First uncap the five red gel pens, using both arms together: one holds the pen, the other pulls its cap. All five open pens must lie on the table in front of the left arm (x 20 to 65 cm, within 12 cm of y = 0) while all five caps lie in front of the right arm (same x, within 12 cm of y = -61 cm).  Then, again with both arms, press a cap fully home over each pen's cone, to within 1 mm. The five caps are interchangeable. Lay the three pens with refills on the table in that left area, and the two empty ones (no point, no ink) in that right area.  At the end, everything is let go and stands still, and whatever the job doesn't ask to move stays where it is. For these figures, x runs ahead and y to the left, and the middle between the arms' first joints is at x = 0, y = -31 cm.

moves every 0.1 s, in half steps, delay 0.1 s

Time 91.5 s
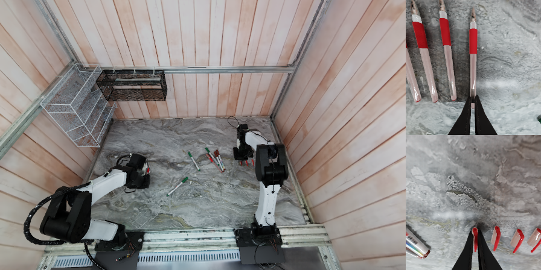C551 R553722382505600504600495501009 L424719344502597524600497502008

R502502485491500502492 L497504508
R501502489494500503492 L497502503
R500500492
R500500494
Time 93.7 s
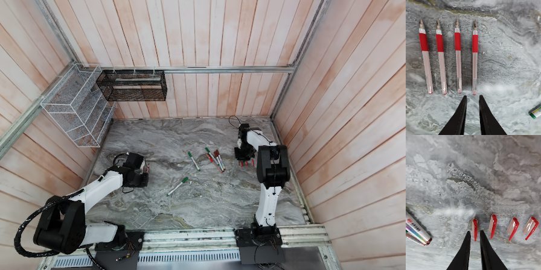C551 R553718379504600501600496502017 L423712345501596530600497505022

R379456510508456500500 L503480500490502501500
R351464511510446502500 L500492494493500501500
R342476511508442500500 L503490500
R357490509504446499500 L504486507
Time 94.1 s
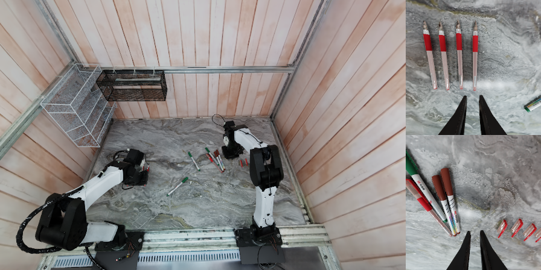C551 R533712380502600506597496526017 L423710345500597524600499505022

R372498508501450499500 L504484513
R416504506501466499500 L504486513
R450508505501478499500 L504492507
R479504503501490499500
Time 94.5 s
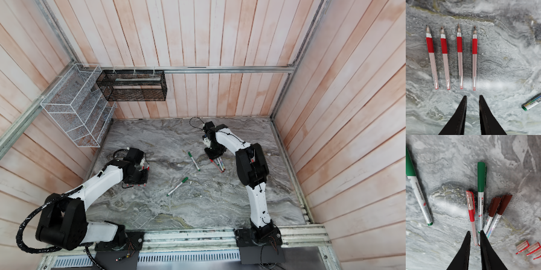C551 R513714380501600507587496549017 L424708346500597525600499505022

R491498508
R495492513
R495490513
R495490513
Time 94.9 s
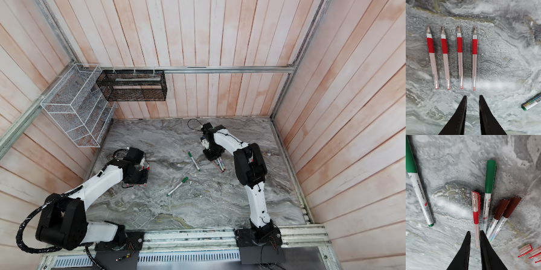C551 R512715379501600506586496551017 L424708346500597525600499505022

R495490513
R498492510
R500496506
hold
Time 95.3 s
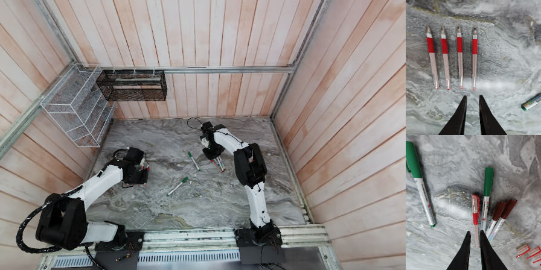C551 R511714380500600508586496551017 L424708346500597525600499505022

hold
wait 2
R499504499500498500500
R499510499497496500500
R499520499496496498500
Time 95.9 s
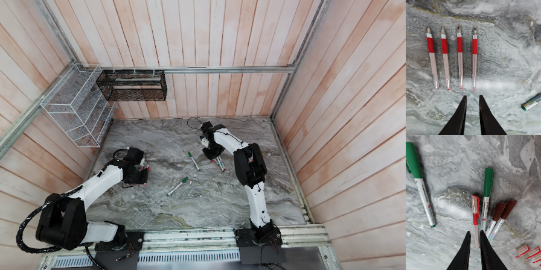C551 R511714380500600508586496552017 L424708346500597525600499505022

R499528499494496497500
R499530499493498498500
R497530500493498498500
R497524500
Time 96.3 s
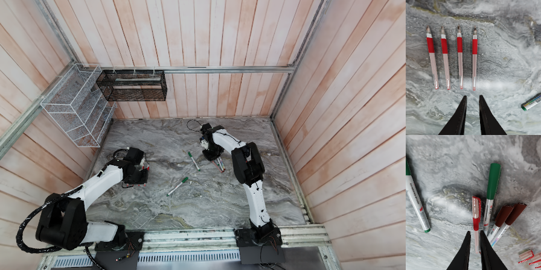C551 R511719380502600505585496553017 L424708346500597525600499505022

R499520499496500498500
R500514500
R499510501
R499506501
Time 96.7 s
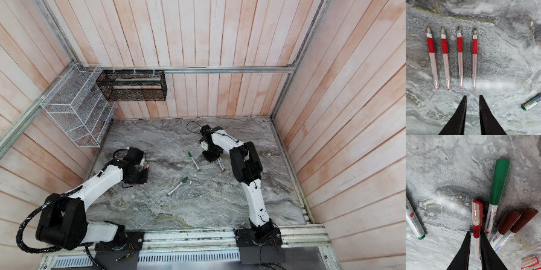C551 R511722380503600502584496554017 L424708346500597525600499505022

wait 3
R499502501
R499504501
R499504501
R499504499
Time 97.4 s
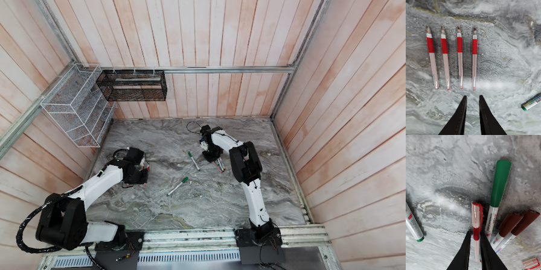C551 R511722380503600503584496553017 L424708346500597525600499505022

R500504497
R500504497
R502504496
R502504496
R502504496
R502504496
R502504496
R502504496
R502504496
R502504496
hold
